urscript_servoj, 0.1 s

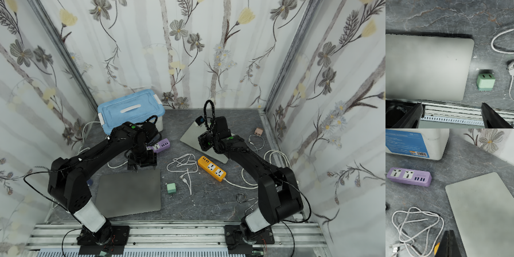R joints 21 88 63 -17 -14 -13, 389 -107 171, 56 49 -67, 65 -76 -1, 0. L joints -31 97 84 -81 5 -42, 245 146 140, -11 -1 -99, 18 -98 -1, 72. Camera -127 -68 887, 63 0 -78, 0 -100 0
servoj([0.3662, 1.5302, 1.0943, -0.3001, -0.2484, -0.2261]) # right
rq_move(255) # right
servoj([-0.5368, 1.6987, 1.4596, -1.4062, 0.0932, -0.7323]) # left
rq_move(61) # left

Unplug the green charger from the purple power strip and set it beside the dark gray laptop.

servoj([-0.5359, 1.6989, 1.4601, -1.4125, 0.0933, -0.7309]) # left
rq_move(60) # left
